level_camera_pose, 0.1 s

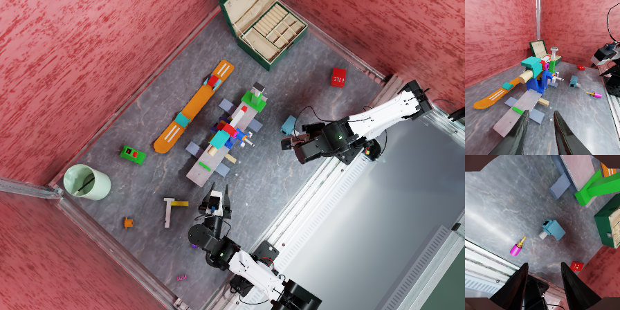R 252 1172 305, -20 92 34, -15 -37 92, 47. L -35 1138 130, 18 16 97, 98 -3 -17, 34. Camera 1323, 0 98 20, 100 0 0
R563793326480592534485463592047 L491784283518516597598497483034

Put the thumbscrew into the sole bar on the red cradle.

R568799325489596525506475597047 L492784282518514597598500482034
